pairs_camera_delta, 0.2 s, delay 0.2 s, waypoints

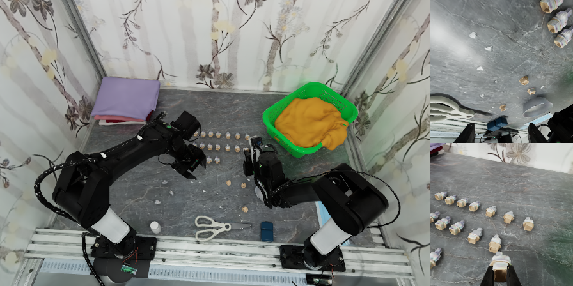R 127 38 941, -31 -50 81, 94 -26 20, 13. L -57 98 851, 40 56 73, 61 -75 24, 43. Camera 877, 2 -56 -83

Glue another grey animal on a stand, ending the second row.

R: position x=+9 y=-20 z=+50 rotation rx=+0.7 ry=+9.6 rz=+14.7 grip=-6 | L: position x=-45 y=+7 z=+19 rotation rx=+18.1 ry=-12.7 rz=+10.9 grip=+1
